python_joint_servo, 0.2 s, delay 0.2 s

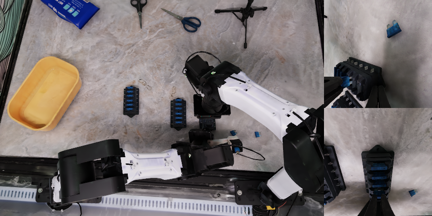R joints 37 100 68 -61 1 37, 233 -126 55, -3 -4 -100, 1 -100 4, 5. L joints -78 117 66 -8 -34 19, 182 -122 18, 64 -31 -71, -76 -14 -63, 0. Camera -2 -5 845, 31 3 -95, 1 -100 -3
right.servo_j([0.651, 1.751, 1.191, -1.073, 0.009, 0.643])
right.gripper.move(0.005)
left.servo_j([-1.368, 2.047, 1.160, -0.147, -0.591, 0.339])
left.gripper.move(0.000)

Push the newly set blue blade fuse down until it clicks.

right.servo_j([0.652, 1.822, 1.128, -1.055, 0.004, 0.642])
right.gripper.move(0.004)
left.servo_j([-1.370, 2.070, 1.138, -0.190, -0.550, 0.339])
